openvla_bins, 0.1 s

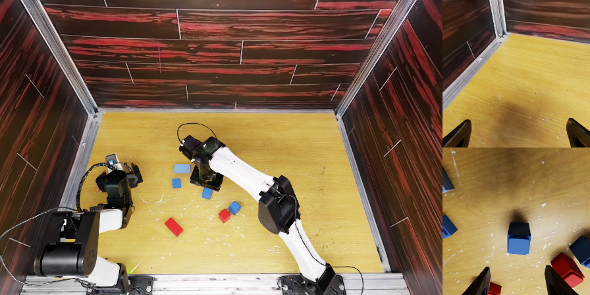R -51 138 958, -5 53 85, 96 27 -11, 58. L -374 81 975, -38 -50 77, 92 -29 27, 92. Camera 970, 3 -54 -84

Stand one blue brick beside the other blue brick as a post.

128 128 128 128 129 128 158 128 128 128 128 128 128 255
